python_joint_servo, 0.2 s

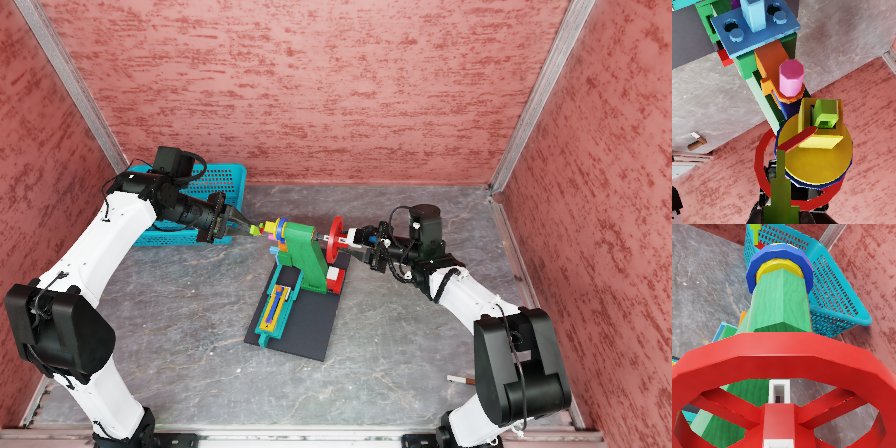R joints 11 89 53 13 -54 -50, 370 -95 213, 37 89 -25, 84 -21 50, 28. L joints -9 103 100 -62 46 -86, 376 115 249, 16 -76 -63, 87 -20 46, 16. Camera -123 -66 882, 63 -1 -78, 0 -100 1
right.servo_j([0.192, 1.558, 0.919, 0.224, -0.946, -0.870])
right.gripper.move(0.028)
left.servo_j([-0.162, 1.790, 1.746, -1.090, 0.811, -1.506])
left.gripper.move(0.016)

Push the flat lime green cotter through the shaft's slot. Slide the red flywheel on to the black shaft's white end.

right.servo_j([0.216, 1.582, 0.931, 0.255, -0.933, -0.856])
right.gripper.move(0.022)
left.servo_j([-0.161, 1.771, 1.742, -1.055, 0.814, -1.494])
left.gripper.move(0.010)
